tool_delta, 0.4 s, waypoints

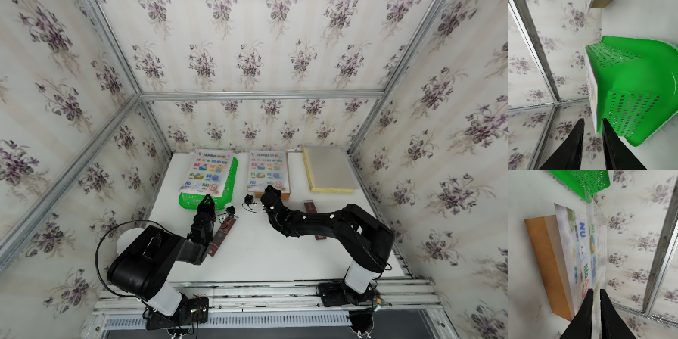R 69 666 455, -7 31 95, 5 -95 32, 11. L -204 673 405, -13 15 98, -3 99 -15, 23. Camera 786, 0 76 65, 100 0 0

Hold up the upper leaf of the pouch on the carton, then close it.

R492479477519499497509 L500500500500500500501
